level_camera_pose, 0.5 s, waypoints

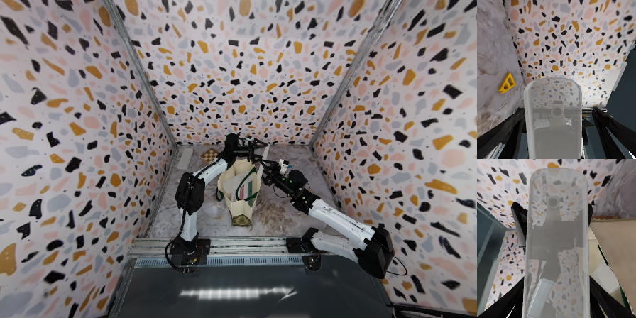R 119 569 427, -67 4 75, 3 100 -3, 75. L 144 563 522, 100 1 3, 1 -100 2, 93. Camera 885, 1 77 64, 100 -1 0
R530642357433504575503600497075 L536641381600501503501400502093

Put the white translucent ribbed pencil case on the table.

R550642369448520583534594499070 L522640376599514505514401496094
